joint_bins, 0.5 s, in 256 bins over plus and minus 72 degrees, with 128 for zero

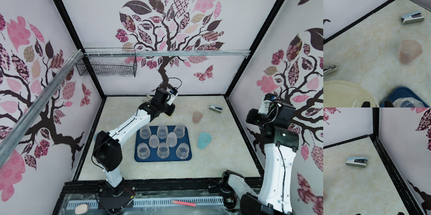R joints -23 55 77 -53 -2 -1, 259 -410 361, 80 -30 -51, -36 -93 -1, 30. L joints -38 101 91 -25 6 4, 403 -19 261, 60 -57 -57, -69 -72 -1, 13. Camera -132 69 878, 64 -2 -76, -3 -100 1

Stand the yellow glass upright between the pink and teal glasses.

128 128 128 128 128 128 84 104 153 158 112 130 133 0
